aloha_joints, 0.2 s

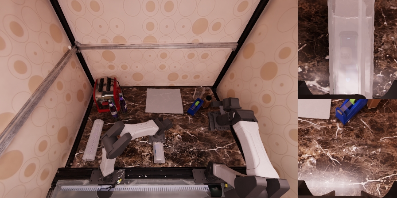R joints -6 65 71 -72 -3 -7, 204 -322 199, 41 1 -91, 3 -100 0, 50. L joints -56 111 75 -47 -12 -58, 198 5 19, 25 0 -97, 4 -100 1, 50. Camera -125 62 876, 64 -1 -77, -1 -100 0
[-0.984, 1.934, 1.314, -0.814, -0.209, -1.011, 0.68, -0.107, 1.139, 1.245, -1.261, -0.053, -0.123, 0.68]

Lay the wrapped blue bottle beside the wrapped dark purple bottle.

[-0.991, 1.936, 1.362, -0.852, -0.207, -1.018, 0.14, -0.107, 1.139, 1.245, -1.261, -0.053, -0.123, 0.67]
